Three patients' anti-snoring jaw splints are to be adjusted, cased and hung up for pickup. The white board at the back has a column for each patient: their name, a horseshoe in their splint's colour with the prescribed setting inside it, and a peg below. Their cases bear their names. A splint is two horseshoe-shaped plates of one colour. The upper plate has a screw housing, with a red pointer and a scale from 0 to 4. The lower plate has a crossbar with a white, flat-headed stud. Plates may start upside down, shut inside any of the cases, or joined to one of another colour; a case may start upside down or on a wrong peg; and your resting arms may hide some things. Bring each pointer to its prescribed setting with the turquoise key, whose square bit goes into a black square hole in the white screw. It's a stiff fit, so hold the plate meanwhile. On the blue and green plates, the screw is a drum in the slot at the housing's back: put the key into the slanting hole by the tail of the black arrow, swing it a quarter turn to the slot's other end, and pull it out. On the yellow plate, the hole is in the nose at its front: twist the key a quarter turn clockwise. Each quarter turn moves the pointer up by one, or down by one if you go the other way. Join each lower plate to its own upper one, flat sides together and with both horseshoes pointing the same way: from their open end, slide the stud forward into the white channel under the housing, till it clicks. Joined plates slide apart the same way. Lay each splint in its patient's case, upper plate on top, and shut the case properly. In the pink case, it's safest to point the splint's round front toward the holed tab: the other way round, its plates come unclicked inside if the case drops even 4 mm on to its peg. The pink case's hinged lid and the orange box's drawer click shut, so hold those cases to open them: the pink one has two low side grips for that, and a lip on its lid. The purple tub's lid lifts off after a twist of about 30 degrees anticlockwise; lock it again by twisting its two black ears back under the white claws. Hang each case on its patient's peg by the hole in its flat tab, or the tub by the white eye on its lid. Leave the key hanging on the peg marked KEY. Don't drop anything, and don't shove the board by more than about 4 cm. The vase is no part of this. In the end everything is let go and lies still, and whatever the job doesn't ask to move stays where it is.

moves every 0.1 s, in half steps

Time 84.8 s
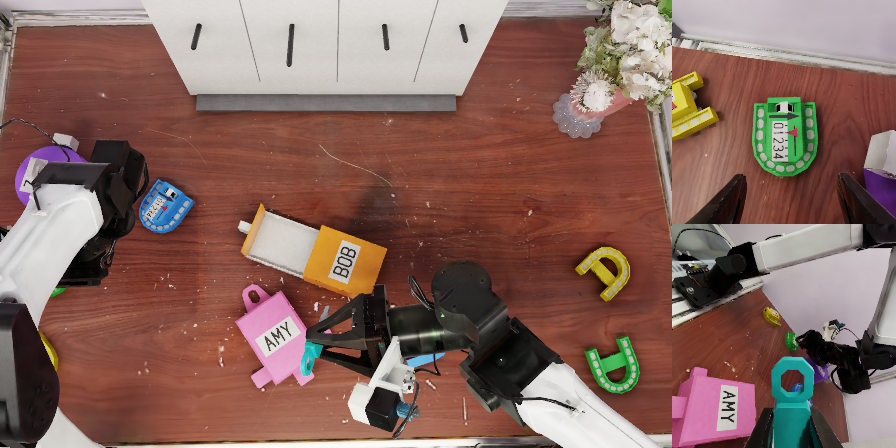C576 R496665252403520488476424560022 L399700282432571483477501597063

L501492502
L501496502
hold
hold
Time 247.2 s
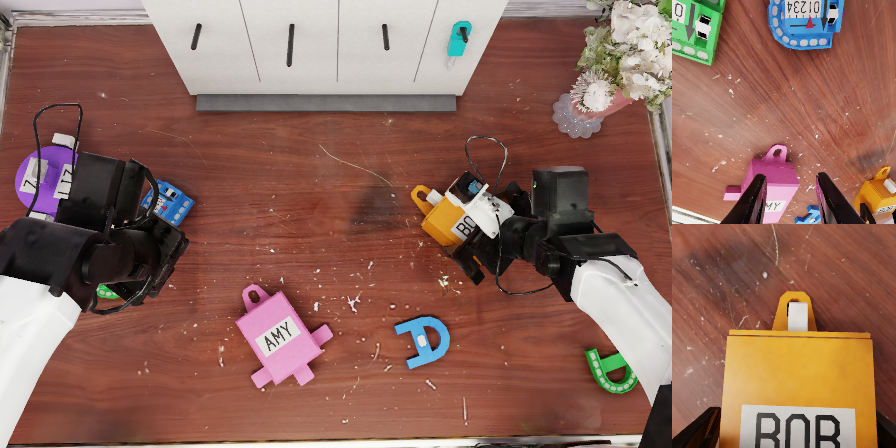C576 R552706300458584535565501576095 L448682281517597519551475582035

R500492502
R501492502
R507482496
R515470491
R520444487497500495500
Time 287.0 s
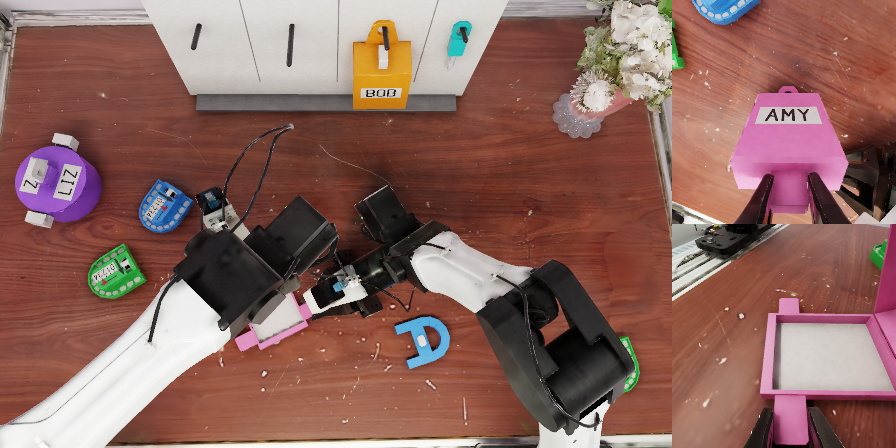C576 R492711267420545460454498589022 L473682275486596522589502546024

L481502567491506496500
L482506562495506497500
L485510558499504498500
L485510558500502498500
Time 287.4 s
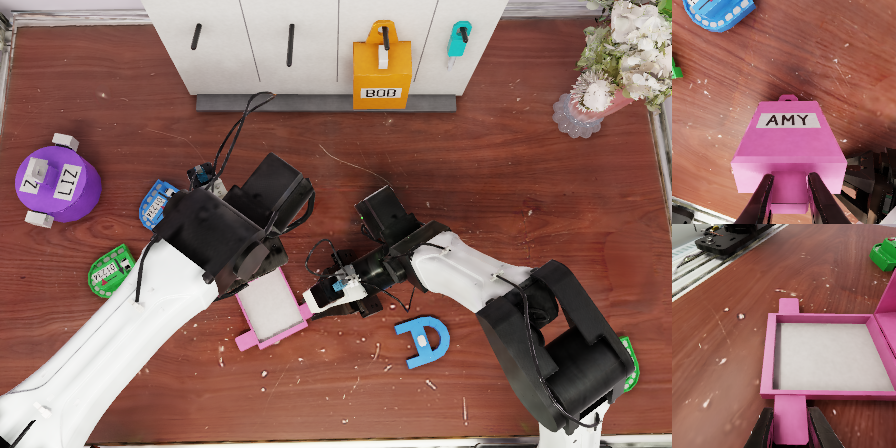C576 R492711267420545460454499589022 L470681281491599514589502545024

L486510556
L488512555504502501500
L489512551
L489512553504500501500
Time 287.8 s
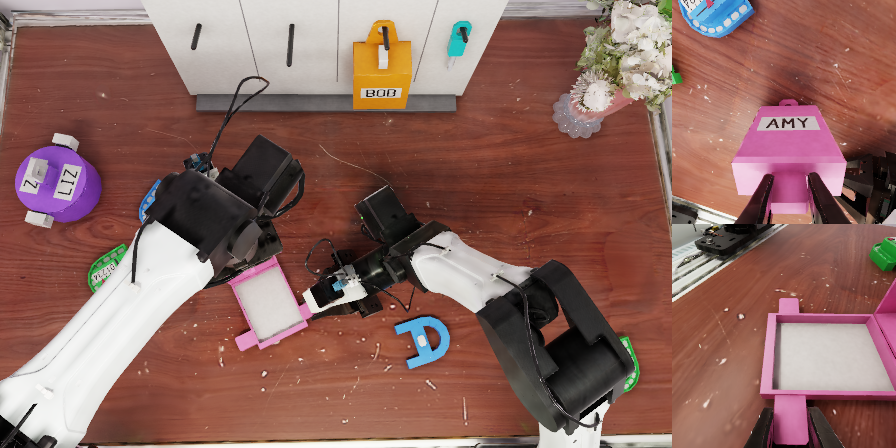C576 R492711267420545460454499589022 L469681284492599510590503544024

L489514553
L489514553
L490512549508500502500
L493512546510500502500
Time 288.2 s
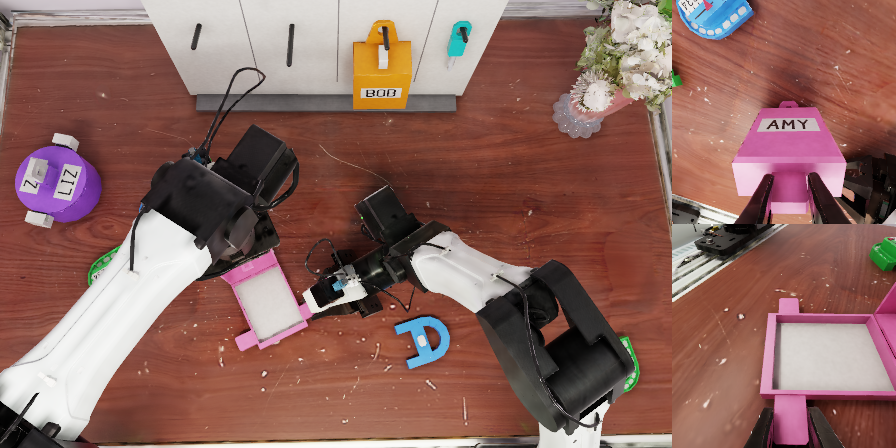C576 R492711267420545460455499589022 L469682285493599508590503544024

L493512546510500502500
L493512544512500503500
L493512544512500503500
L494510540512500503500
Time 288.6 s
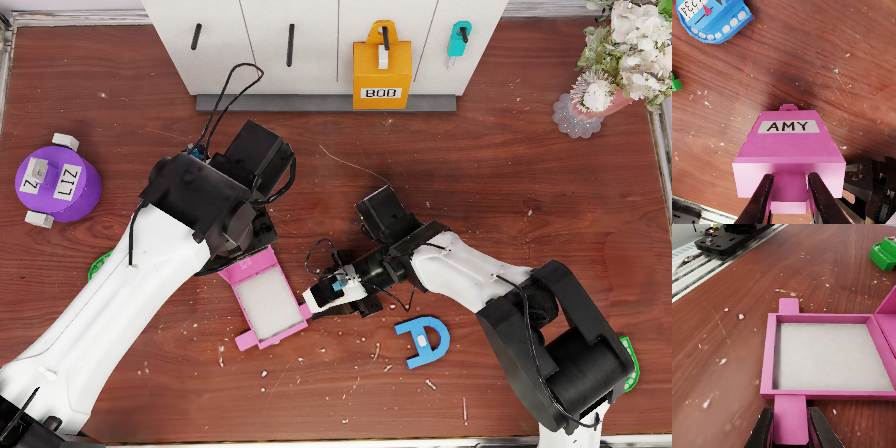C576 R492711267420545460455499589022 L468682286493599508590503544024

L497510534512498503500
L501508529510498502500
L505506522508500502500
L507504514
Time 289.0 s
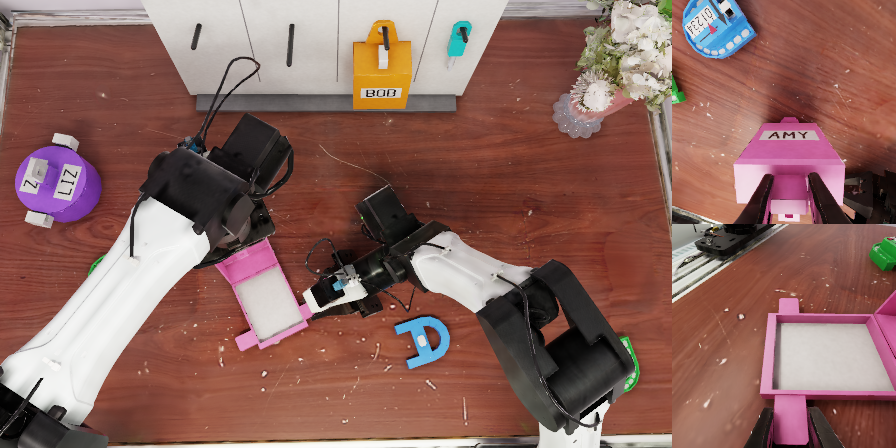C576 R492711267420545460455499589022 L466683290490599511589504544024

L508502508
L510500502
L510500501
L511500499
L511500499
L509500496
L509500496
L509500496
L507500496
L507500498
L507500498
L507500498
L505500497
L505500497
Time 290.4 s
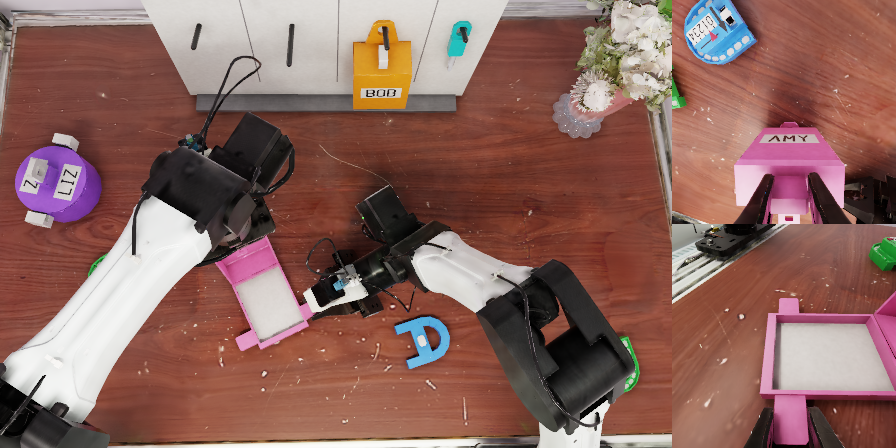C576 R493711267420545460455499589022 L466683291489599512590504544024

R501500502500502500524 L505500497499500496522
R501500502500502500524 L505500497499500496522
R500498502502500500520 L503498497499500498513
R490494506507498504500 L501494496
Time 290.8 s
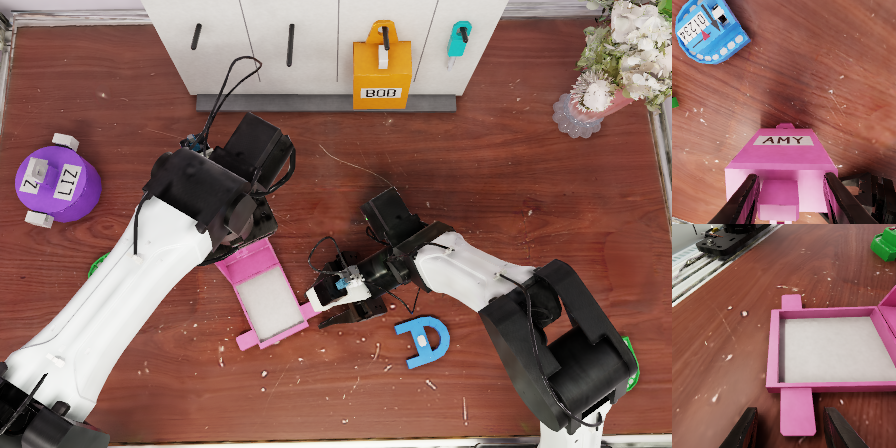C576 R494711266421546460456504590044 L467684291491599513589502545045

R488494505509498506500 L499494496
R488494507509498506500 L499494496
R490494506509498504500 L499494498
R490494506507498504500 L499494498
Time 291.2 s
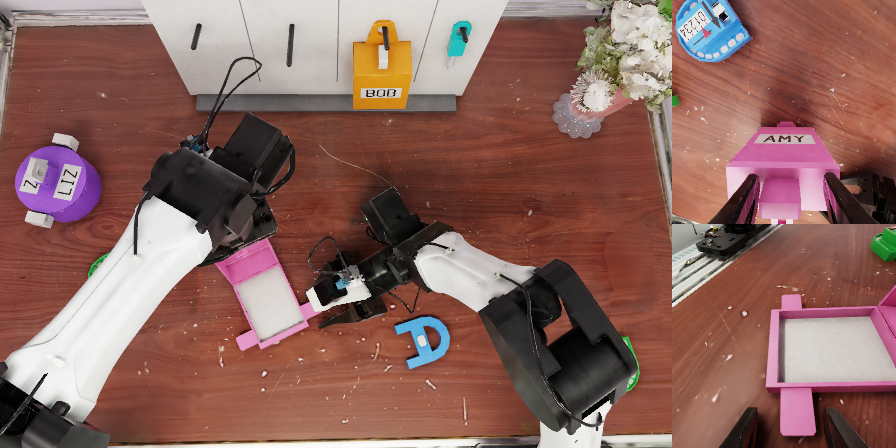C576 R494711266421546460456504590044 L467684291491599512589502545045

R503488513507498504500 L500480498
R518482519507498504500 L502466499
R544460523507498506500 L503436497500506502500
R570440524505498505500 L500416492497514503500
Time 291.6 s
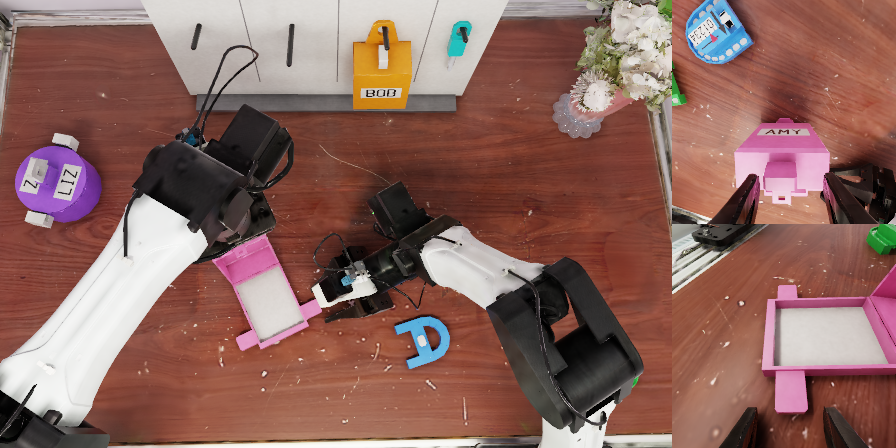C576 R498711269422549462458502591044 L467677292492599514590501545045

R592408505502496509540 L471418484489534510516
R595378483501492513540 L441434473481554518516
R600376464495498511527 L394472463471570526509
R605390454488506507506 L359492464468580527500
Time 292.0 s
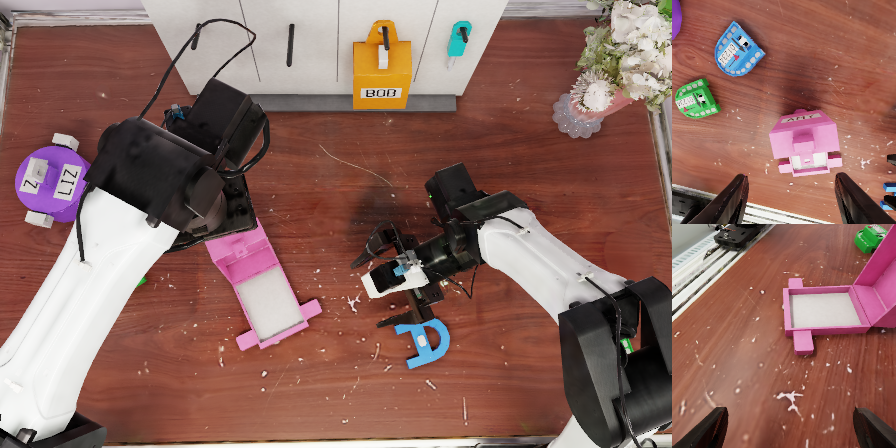C576 R516699271422552466461501592088 L460666290490599510597507523061

R601424451468530494500 L338498465467588523500
R596454448449550481500 L334492464470594519500
R582470455435570473500 L341492468472600513500
R570474468429584470500 L347500467468604512500
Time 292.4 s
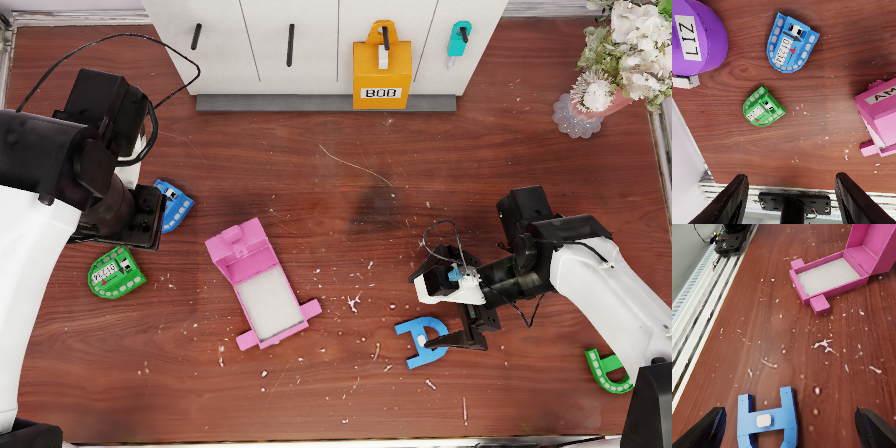C576 R533694265422558476488524596089 L433666287486599500598514485061

R565478479425594471500 L379534471466604510500
R563482487424600474500 L409564477463604507500
R562484491423606478500 L450604485465602501500
R563486489424608483500 L477628502470600496500
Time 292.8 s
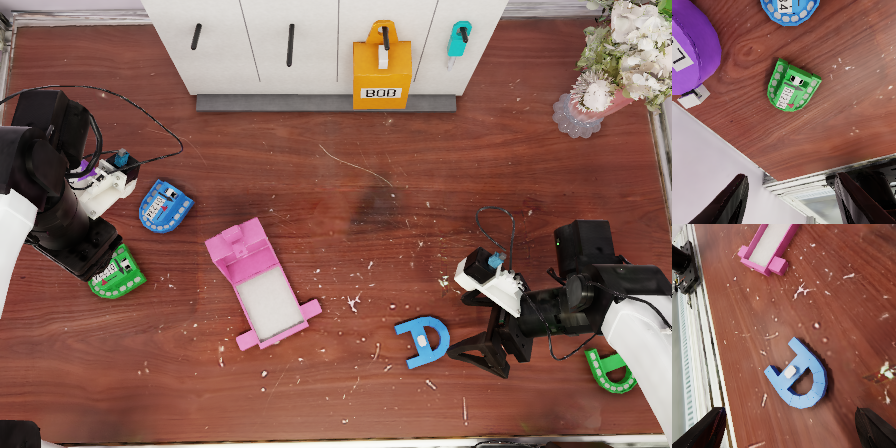C576 R546693262427568494542553574089 L419677281482597487581507442061

R563486489427610488500 L487632511479582495500
R563486489428610492500 L489626518487566495500
R562488485426612498500 L488592522497544497500
R560488482428612500500 L487562519502526499500
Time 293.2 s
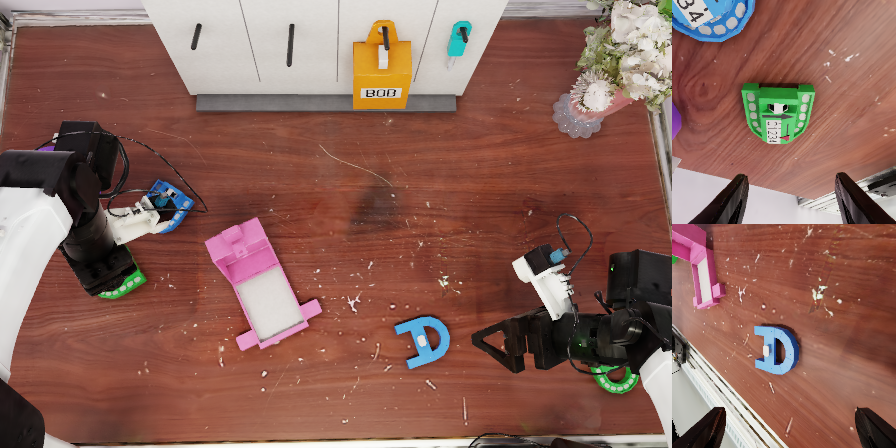C576 R560693260436576511577562517089 L419694280481597482560497420061

R559490478431614505500 L489532518504514501500
R559490478434614508500 L491520512502508500500
R559490478439616511500 L493516504
R559490480441616512500 L492514500
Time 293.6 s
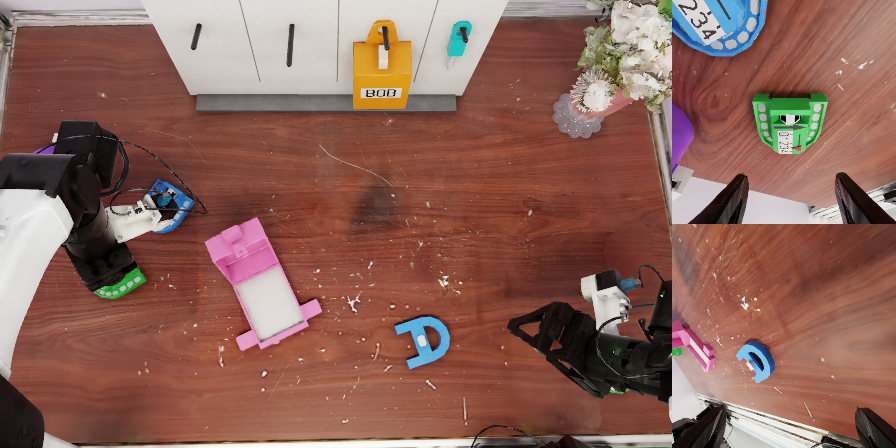C576 R573694257449583521568554451089 L419696283481597486557499418061

R558490482447618515500 L492514498
R558492484449618516500 L493514496
R559490486454620517500 L495512497
R561488489457620516500 L497508495
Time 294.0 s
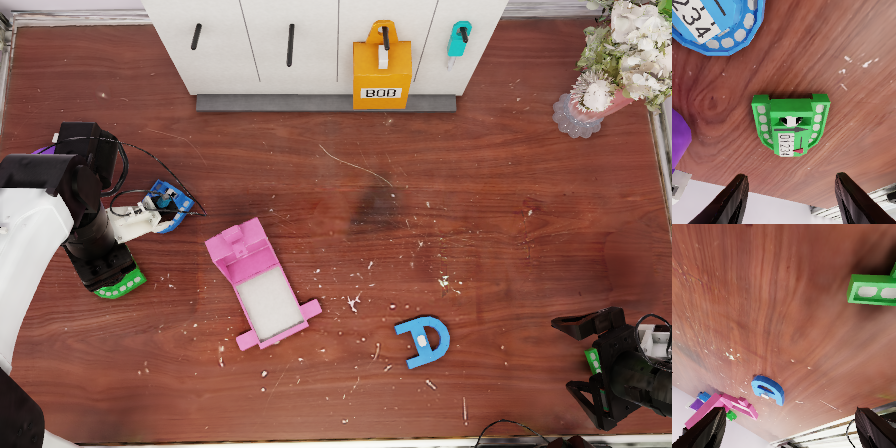C576 R585695252461589525521535409089 L418697282481597485556498417061

R564484492463622515500 L499504498
R567482496465622514500
R570482499470624513500
R572482500472626512500
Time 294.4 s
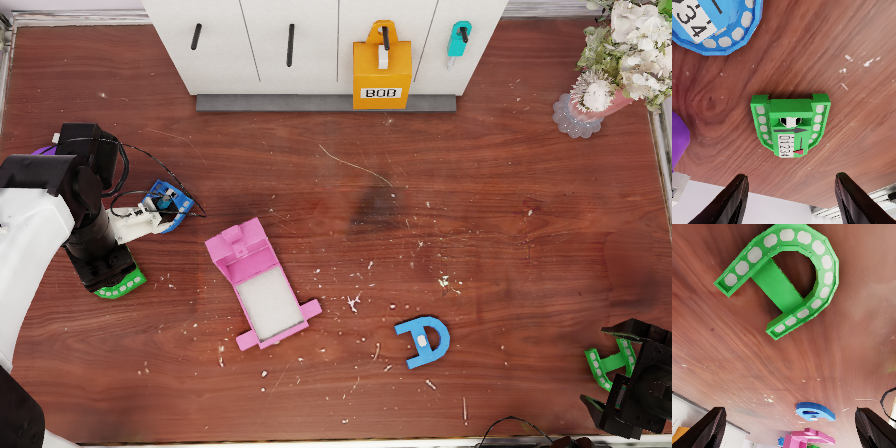C576 R596695247475593525460514409089 L418698282480597485556498417061

R573486498476626512500
R576486501479626511500
R566498509485606509500
R553510518491586504500
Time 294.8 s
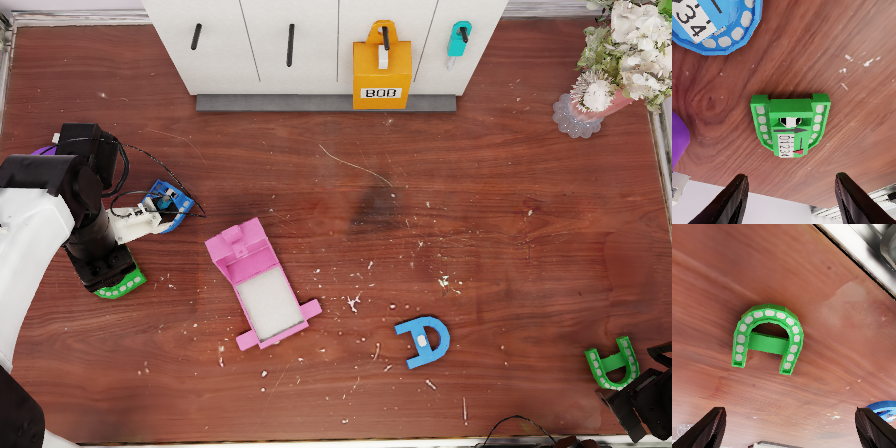C576 R605695244485596522415499447089 L418698282480597485556498417061

R533516523500554502500
R518518525504532501500
R507512522508514502500
R503504521510506502500
